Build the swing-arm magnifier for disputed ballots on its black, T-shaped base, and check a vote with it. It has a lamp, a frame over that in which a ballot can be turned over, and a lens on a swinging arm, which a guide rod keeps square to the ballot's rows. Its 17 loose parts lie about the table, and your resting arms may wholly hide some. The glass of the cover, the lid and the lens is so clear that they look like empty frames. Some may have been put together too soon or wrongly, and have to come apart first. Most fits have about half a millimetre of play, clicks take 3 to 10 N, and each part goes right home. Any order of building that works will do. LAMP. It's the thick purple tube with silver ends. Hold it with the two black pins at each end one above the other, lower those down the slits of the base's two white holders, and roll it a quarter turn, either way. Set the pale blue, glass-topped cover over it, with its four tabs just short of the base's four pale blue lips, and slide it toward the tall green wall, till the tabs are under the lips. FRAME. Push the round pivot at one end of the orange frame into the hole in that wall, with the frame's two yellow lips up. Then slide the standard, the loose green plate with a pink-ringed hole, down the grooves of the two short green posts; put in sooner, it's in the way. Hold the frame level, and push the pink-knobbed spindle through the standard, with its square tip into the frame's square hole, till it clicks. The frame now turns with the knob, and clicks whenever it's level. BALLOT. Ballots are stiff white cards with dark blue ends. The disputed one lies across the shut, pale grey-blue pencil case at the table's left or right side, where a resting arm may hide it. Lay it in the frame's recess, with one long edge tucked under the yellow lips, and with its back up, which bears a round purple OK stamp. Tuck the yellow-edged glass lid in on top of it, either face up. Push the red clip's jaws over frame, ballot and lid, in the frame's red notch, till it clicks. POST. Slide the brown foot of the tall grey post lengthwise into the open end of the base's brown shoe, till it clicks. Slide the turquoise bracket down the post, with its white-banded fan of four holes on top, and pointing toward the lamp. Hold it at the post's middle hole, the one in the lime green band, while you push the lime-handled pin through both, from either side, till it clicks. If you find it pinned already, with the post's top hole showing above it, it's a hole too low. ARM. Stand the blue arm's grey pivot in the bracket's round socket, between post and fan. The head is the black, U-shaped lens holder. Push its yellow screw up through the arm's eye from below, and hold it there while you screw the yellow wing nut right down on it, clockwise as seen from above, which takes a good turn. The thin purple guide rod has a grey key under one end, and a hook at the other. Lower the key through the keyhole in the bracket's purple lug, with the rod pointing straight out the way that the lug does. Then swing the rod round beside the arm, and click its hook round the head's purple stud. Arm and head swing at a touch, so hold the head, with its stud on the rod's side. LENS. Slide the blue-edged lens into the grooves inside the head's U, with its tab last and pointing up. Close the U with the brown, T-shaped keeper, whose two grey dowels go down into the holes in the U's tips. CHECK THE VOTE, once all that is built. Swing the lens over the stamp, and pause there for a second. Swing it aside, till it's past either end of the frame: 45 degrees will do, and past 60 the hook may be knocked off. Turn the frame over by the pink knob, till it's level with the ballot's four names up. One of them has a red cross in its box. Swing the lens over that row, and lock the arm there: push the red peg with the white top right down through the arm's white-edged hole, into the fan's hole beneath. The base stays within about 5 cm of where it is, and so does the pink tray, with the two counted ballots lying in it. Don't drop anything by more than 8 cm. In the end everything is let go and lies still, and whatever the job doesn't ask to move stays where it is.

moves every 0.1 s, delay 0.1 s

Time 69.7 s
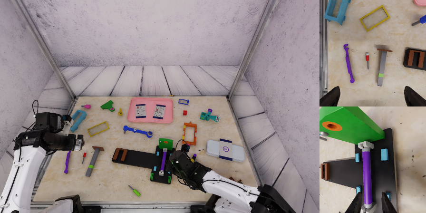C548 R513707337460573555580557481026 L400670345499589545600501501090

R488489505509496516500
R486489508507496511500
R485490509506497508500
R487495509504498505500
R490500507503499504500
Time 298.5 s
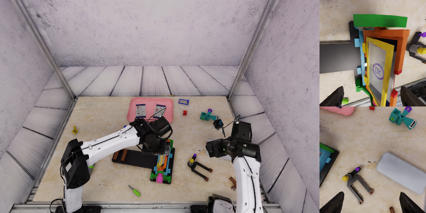C548 R566675346486583555597499525079 L500689342524597509596477485079

hold
hold
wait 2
L496493498499500503500
L493486495497500505500
L496476493501499503500
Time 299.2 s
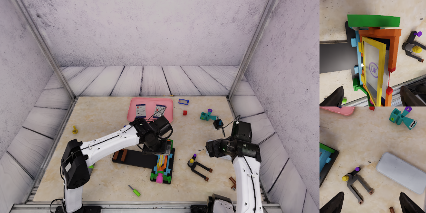C548 R566675346486583555597499525079 L501686342527596509595475484079

L498476490506498501500
L501482486511495497495
L504481488516492493495
L503490488519488489495
L504498490521486486495
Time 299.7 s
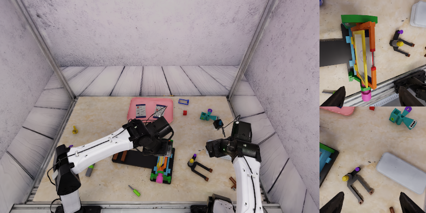C548 R566675346486583555597499525079 L503675336533592519593470480074

L504506489521484483495
L507504491521483480495
L510499492519483476495
L511494493518482473495
L508492492516482471495
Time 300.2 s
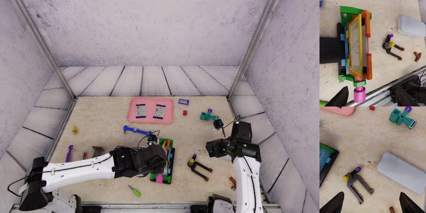C548 R566675346486583555597499525079 L503677324546578542589458481065

L505491491514482470495
L501490490510482469495
L499489490508483469495
L495490490505483468495
L491492489504484468495
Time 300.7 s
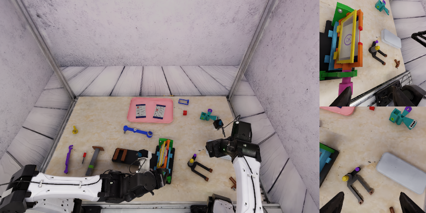C548 R566675346486583555597499525079 L503677315561555557574434484056

L487496489501485468500
L484498489500485468500
L483508491498487470500
L483519492497488473500
L485519497497490479500
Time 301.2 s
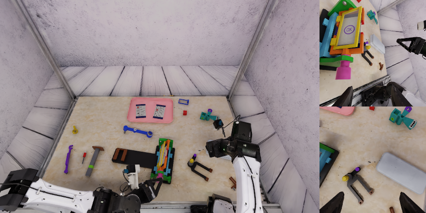C548 R566675346486583555597499525079 L498680307569533564551415490052

L490522501498492486500
L494522505499494492500
L494526505500496496500
L494527504500497499500
L493523504
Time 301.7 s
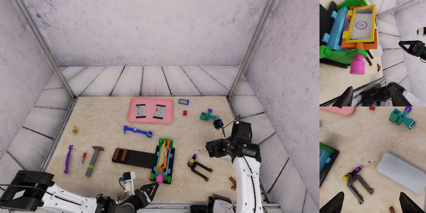C548 R566675346486583555597499525079 L495689305570527566541409493052

L494518504
L496514507500497500500
L498512509501497501500
L499512511501497502500
L501512512501497503500
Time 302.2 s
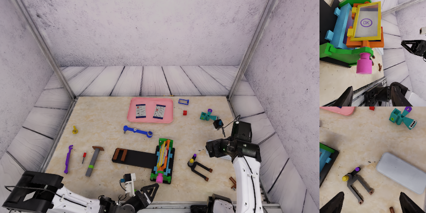C548 R566675346486583555597499525079 L496692305570526566540409493052

L502512512501498503500
L503510510501499503500
L502509507
L501508505
L500508504
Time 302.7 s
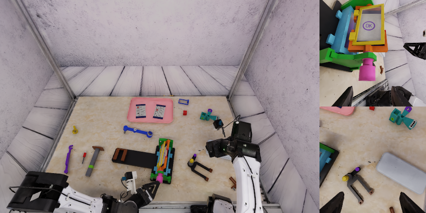C548 R566675346486583555597499525079 L496694308569526567541409493052

L499508504
L499508504
L499508504
L499507504
L499503502
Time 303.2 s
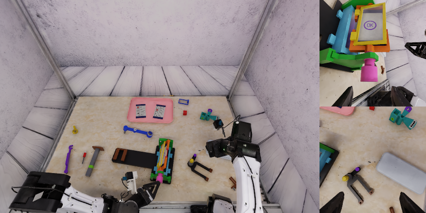C548 R566675346486583555597499525079 L497695309569527568542410493052

hold
hold
hold
L503502504
L507503507
L510504510
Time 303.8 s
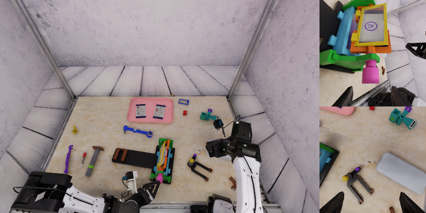C548 R566675346486583555597499525079 L497696310568527568543410493052

L511503510
L509501507
L508501505500501499500
L508500504
L507500503
